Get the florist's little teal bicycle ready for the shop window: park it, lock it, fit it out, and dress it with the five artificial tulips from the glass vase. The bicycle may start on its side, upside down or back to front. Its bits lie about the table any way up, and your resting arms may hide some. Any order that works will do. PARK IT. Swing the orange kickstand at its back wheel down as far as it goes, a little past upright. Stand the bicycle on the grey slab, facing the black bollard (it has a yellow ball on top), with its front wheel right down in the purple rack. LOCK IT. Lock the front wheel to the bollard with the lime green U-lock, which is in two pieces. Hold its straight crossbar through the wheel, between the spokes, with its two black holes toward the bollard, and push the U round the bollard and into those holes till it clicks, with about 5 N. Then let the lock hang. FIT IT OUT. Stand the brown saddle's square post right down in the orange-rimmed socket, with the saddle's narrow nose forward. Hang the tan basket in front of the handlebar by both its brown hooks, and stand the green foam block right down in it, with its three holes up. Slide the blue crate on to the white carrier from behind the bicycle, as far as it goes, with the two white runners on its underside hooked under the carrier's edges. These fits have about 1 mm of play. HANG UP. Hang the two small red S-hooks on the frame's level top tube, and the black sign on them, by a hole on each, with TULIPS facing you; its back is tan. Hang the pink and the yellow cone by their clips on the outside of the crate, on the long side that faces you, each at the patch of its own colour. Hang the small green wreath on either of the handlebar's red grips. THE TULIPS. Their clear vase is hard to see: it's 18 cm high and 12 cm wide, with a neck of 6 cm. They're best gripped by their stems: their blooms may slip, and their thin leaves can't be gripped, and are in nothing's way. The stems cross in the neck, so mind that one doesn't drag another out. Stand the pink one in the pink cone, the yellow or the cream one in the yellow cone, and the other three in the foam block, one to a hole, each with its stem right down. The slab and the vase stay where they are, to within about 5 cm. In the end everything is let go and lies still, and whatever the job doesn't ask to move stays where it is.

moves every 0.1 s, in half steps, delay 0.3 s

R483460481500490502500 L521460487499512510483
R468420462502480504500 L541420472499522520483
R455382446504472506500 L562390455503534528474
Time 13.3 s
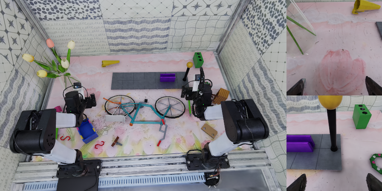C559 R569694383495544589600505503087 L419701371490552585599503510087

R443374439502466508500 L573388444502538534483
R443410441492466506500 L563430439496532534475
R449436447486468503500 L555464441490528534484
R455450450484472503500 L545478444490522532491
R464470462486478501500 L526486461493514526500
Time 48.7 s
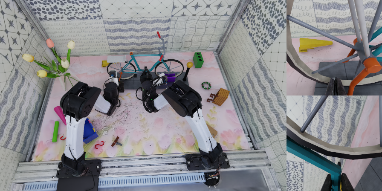C559 R505688408498502600518598498012 L463700402500520598600502499000

L523528489490498499500
L521526489490498499500
L521524489492498500500
L525522489492500502500
L525520489492500502500
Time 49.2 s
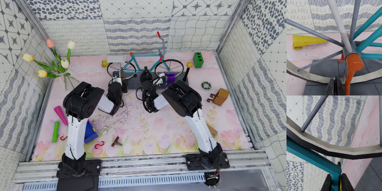C559 R505688408498502600518598498012 L466702402500523597600501500000

L525520489492500500500
L519518489494498500500
L515520489494500500500
L515518489494500500500
L512518491494502500500
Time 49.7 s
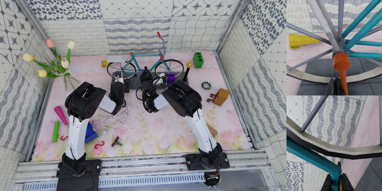C559 R506688408499502600517598498012 L469702402499523597600501501000

L512516491494502500500
L514516491494502500500
L512516491
L508514492
L504508496
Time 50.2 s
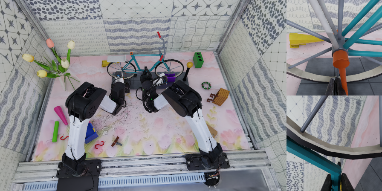C559 R506688408499502600517599498012 L469703402498524597600501502000

hold
hold
hold
hold
R502504500 L490496499
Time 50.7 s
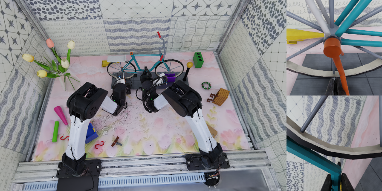C559 R506688408499502600517599498012 L471705401498526596600502501000

R504506500 L478496495
R504510500 L479490473
R504514500 L484486455
R504518498 L486470451
R504518498 L491450474510498497500
R504520500 L495442480512498495500
R504522500 L489448481512494495500
R504522500 L487456475510494497500
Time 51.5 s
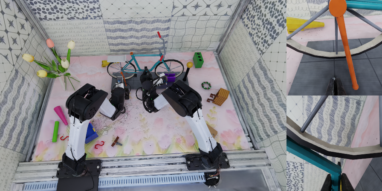C559 R506688408499502600517599498012 L469709394500532595600504499000

R504524500 L487456479510494497500
R504526500 L485456483510492497500
R504526500 L483454485510492495500
R502526500 L485454485510492495500
R504526500 L485456485510492495500
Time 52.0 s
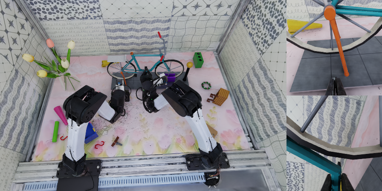C559 R506688408499502600516599498012 L470707389502531595600504497000

R504526500 L484460491510492497500
R502522500 L484462495510492497500
R502514500 L482464499510492497500
R500508500 L484464499510492497500
R500504500 L484464499510492497500
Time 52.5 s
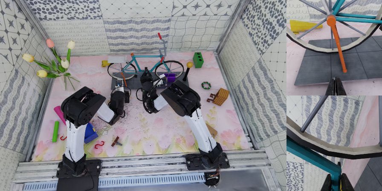C559 R506690407499502600516599499012 L470705386502531595600503497000

L484464501510492497500
R500504500 L486468501508492496500
L490480501506494498500
L494494500
L496504500
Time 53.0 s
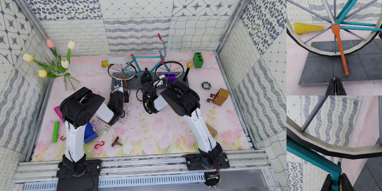C559 R506691407499502600516599498012 L469703386501528596600502499000

L498506500
L500506500
L500506500
L500506500
L500506500
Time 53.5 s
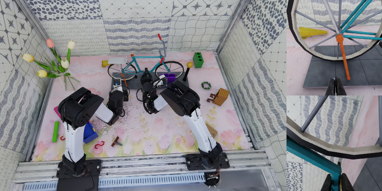C559 R506691407499502600517599498012 L468700387499526597600502501000

L500506500
L500506500
L500504500
L500506500
R500502500500500500519 L500506500
R500502500500500500519 L500504500
R500502500500500500516 L502504500
R498504502 L502504498
R498506502 L502504500
R498504502 L500504500
R496504492
R495504482
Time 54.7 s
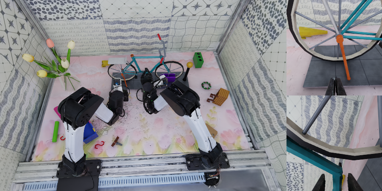C559 R506691407500501600515599499030 L468700387499526597600502501000

R497504472
R496496466
R492486464
R494486464
R494478470
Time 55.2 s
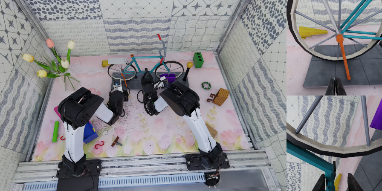C559 R507693405499503600517599497030 L468700386498526597600502501000

R495464478506500504500
R495456482508500506500
R495454482508500506500
R493450480508500506500
R493448484510500507500
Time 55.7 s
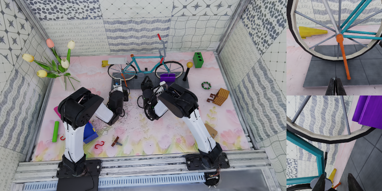C559 R507698399499506600520598494030 L468701386498526597600502501000

R493450490510500508500
R492452496508500506500
R494454498508500506500
R494456498508500506500
R492456498508500506500
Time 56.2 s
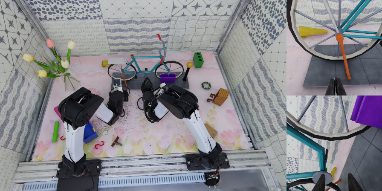C559 R507697396499506600520598495030 L468701386498526596600502501000

R494460498506500504500
R494474498
R498492500
R500506500
R500508500
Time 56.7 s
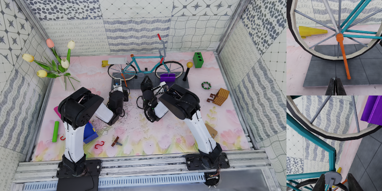C559 R506692396499502600517599498030 L468701386498526596600502501000

R500508500
R500508500
R500508500
R500508500
R500508500
R500508500
R500508500
R508494490499494490500 L502498470492504504514
R519478479499488480500 L501494440484508509511
R525462473501484476500 L500492416477510515508
R525434475507482476500 L503478406477512515511
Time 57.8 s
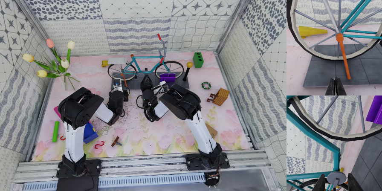C559 R507691396499502600517598498030 L468701386498527596600502501001

R521424479509480476500 L499480406477510515511
R525432479507480474500 L489496403473508519507
R525438477507480472500 L483504399469506520512
R523442477505478472500 L481508397469506522511
R521446475506478470500 L479508397469504524506
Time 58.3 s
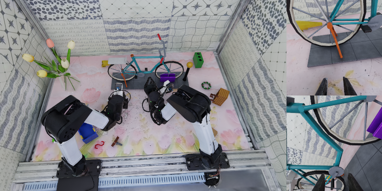C559 R512686389491505599533594499030 L470698372505538592599509491021

R521448475504478470500 L475514395469504526500
R521450473504478470500 L469516392467502528500
R521454473504478468500 L465518392467502528500
R521456473502478468500 L463514394469502528500
R522460471502478466500 L463508396469502528500
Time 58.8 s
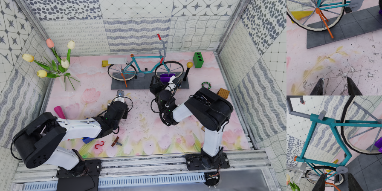C559 R518675384480505598549587506030 L472695354509553585597516480032

R522462471500478466500 L467500402473502527500
R524466469500478466500 L467494404473500525500
R524470469498478466500 L463494402475500527500
R524474467498478466500 L461492404475500527500
R522476467496478464500 L459490404477500527500
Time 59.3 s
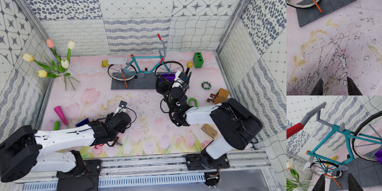C559 R523664378470507595563577515030 L472696334508569572592523468032

R522478465496478464500 L457488406477500527500
R522480465496478464500 L459488406477500525500
R522474467496478464500 L459490406475500525500
R522466469498476466500 L459490404475500527500
R520456469500476468500 L459492406475500529500
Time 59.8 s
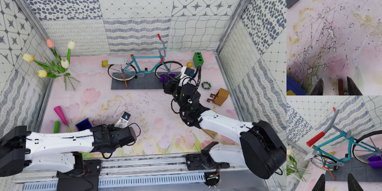C559 R530656372461512591574563523030 L472694315503580559586528457032

R524446463500474464500 L459494438481498523500
R528440455500470460500 L459496470489494517500
R520456465500476470500 L462496490495492512500
R518462461500476470500 L470494496500494508500
R514476463496476470500 L476494499502496506500
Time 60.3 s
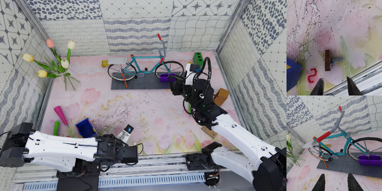C559 R536649366455522586583546532030 L471693298498588547580530448032

R516468463498478470500 L478494501502498506500
R513462473501484480500 L482494503502498506500
R507466472503484484500 L488494503
R509472476501486486500 L492494502
R511468481503488488500 L498496502
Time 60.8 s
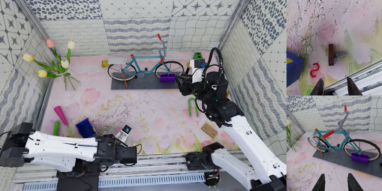C559 R541642361450532581586530541030 L468693297493589545580532449032

R511462483505488490500 L502496502
R507462482506490492500 L502498502
R507464482506490494500 L502498502
R507462484506490494500 L502498502
R509460486506492494500 L502498502
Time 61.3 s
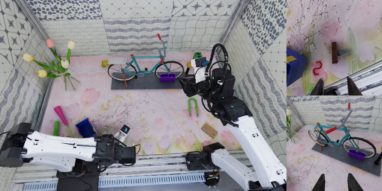C559 R543640357449539577586522546030 L467692297492589545580533450032

R505462490506492498500 L502500502
R500470492506494500500 L502500502
R498476496504496502500
R498476498506498502500
R498474500506498504500
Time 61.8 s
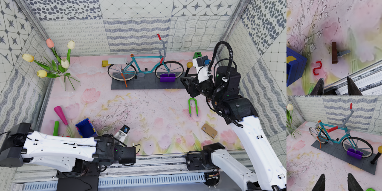C559 R545637355448541575585517550030 L467692297492589545580533450032

R498472500508498504500
R498474500506498504500
R500480500506500504500
R502486502
R500494502
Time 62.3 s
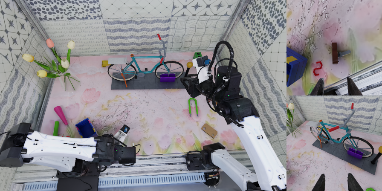C559 R545636355447541574584517551030 L467692298492589546580533450032

R500494502
R500496502
hold
hold
hold
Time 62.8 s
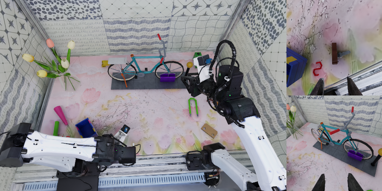C559 R545635355446539575584517552030 L467692298492589546580533450032

R500504500
R500506500
R500506500
R500506500
R500504500 L498516508
R502506500 L497532516498498500500
R502506500 L495544520
R500504500 L493546520
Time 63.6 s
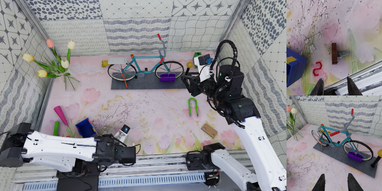C559 R545634355446538575584517552030 L467692298493589546580532450032

R500506500 L497542516
R500504500 L501536512
R502504500 L501528510
L500524508
L498522508
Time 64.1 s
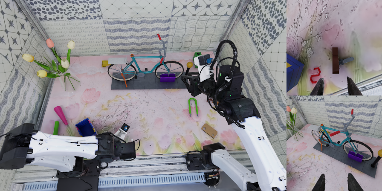C559 R545634355446538575584517552030 L466698301492589545582532452032

L494524508
L494522506
L494522506
L494520504
L494516504
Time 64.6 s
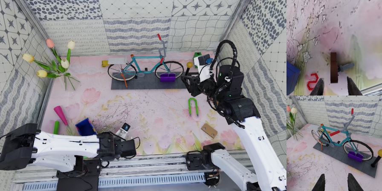C559 R545634355446538575584517552030 L467702303493589545582531451032

L492514502
L492510500
L492510500
L490510499
L490510499
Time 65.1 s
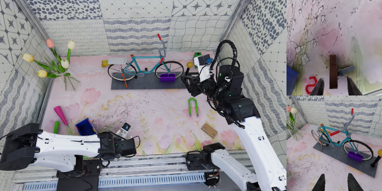C559 R545634355446538575584517552030 L467703304494589545581531451032

L492508498
L496504498
hold
hold
hold
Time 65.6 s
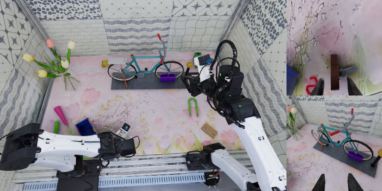C559 R545634355446538575584517552030 L466704304493589545581532450032

L500502498500498500467
L500502498500498500467
L500502500500500500486
L500500500500500500489
L500500498500500500489
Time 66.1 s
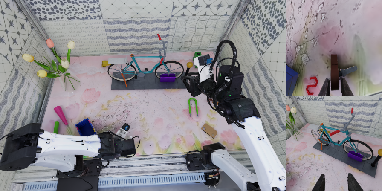C559 R545634355446538575584517552030 L466704304492589545581532450013

L500500498500500500489
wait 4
L498484500
L498466500
L498448500
L506434502
L508444502
L502464500
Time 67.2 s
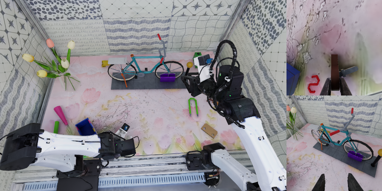C559 R545634355446538575584517552030 L465703304490589545580534451011

L498480498
L502484498
L506484500
L510484501
L510486501
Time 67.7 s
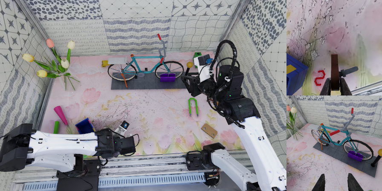C559 R545634355446538575584517552030 L465698304490589545580534451011

L510490501
L504496500
hold
hold
hold
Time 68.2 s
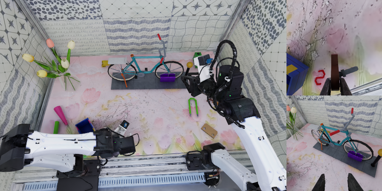C559 R545634355446538575584517552030 L466696304492589545581532451011

L505486526508508500490
L509472555518518503490
L513468563522520503490
L516458583530526506490
L521450595536532508490
L525436607542538510490
L530426610546540508490
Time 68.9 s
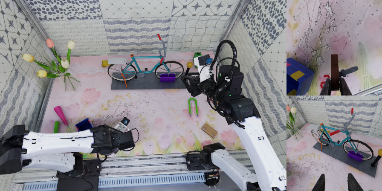C559 R545634355446538575584517552030 L466693309494587550578535448011

L533418608546542510490
L535414608546542510490
L535410606548542510490
L539406606548542510490
L541402604550542509490
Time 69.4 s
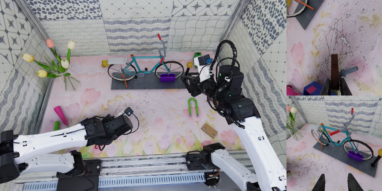C559 R545634355446538575584517552030 L468684326502575566564550442011

L543402600548542508490
L547398599548544506490
L549394597548546504490
L549394597550546503490
L551398595550548505490
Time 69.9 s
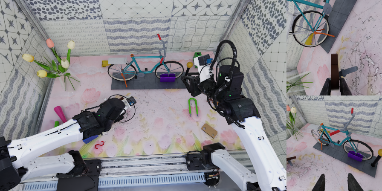C559 R545634355446538575584517552030 L470671344512558580546568443011

L551402591550548505490
L551402591550550505490
L550402589552550505490
L546404588552550505490
L544410584554550505490
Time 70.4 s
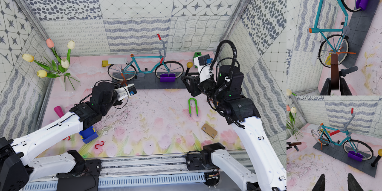C559 R545634355446538575584517552030 L473659361527542587529582451011

L542414584554552505490
L538424582556552505490
L536430580556552507490
L532440574556550507490
L529446564552546505490
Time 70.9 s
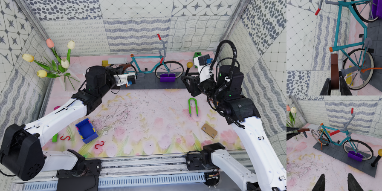C559 R545634355446538575584517552030 L476650379545527585513592464011

L523452551548542504490
L520460539542536502490
L517464529538530502490
L513472523532526502490
L509476520528520501490
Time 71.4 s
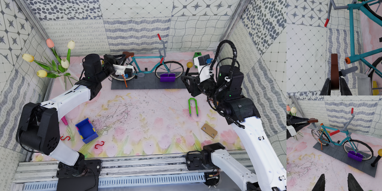C559 R545634355446538575584517552030 L478647394562513577503598481011

L505480518526518501490
L505484518524516501490
L503486518522514501490
L501488520520514501490
L501488514518512501490
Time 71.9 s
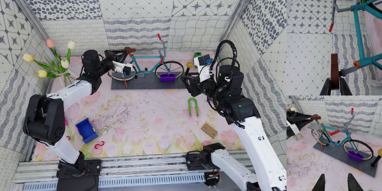C559 R545634355446538575584517552030 L479645399570507571500600491011

L499488510516510499490
L502488504514508499490
L502488504514506499490
L500490504514506499490
L500490506512506499490
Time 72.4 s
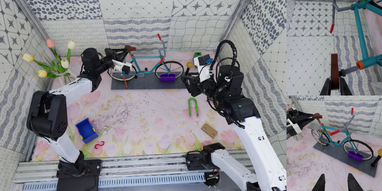C559 R545634355446538575584517552030 L480645402573504568498600495011

L498492504510504499490
L498490502508502498490
L500490500506500500490
L500496500
hold
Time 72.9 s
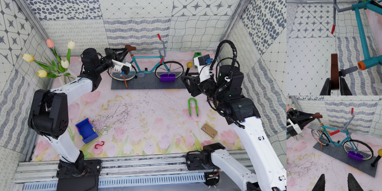C559 R545634355446538575584517552030 L480645402575502566499600499011

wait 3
L500504500498496498490
L500506500496496498490
L500508500496494498490
L500510500494492498490
L498512500494492498490
L500512498494492498490
